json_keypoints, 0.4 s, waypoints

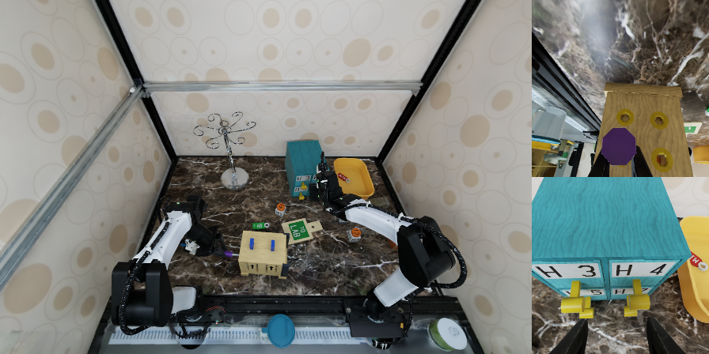R 429 -151 153, 81 2 -59, 5 -100 4, 50. L 161 217 119, -13 -51 -85, 99 -9 -10, 17. Camera -137 68 883, 65 0 -76, 0 -100 1
{"right": {"points": [331.8, -153.7, 224.0, 427.0, -116.1, 152.1, 430.7, -185.9, 154.7]}, "left": {"points": [177.3, 277.9, 221.2, 179.8, 215.0, 117.4, 142.7, 218.4, 121.1]}}

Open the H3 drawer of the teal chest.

{"right": {"points": [312.2, -127.5, 216.0, 407.3, -88.6, 144.8, 411.1, -158.5, 146.2]}, "left": {"points": [177.3, 277.8, 221.2, 171.2, 215.9, 118.1, 151.4, 217.7, 120.2]}}
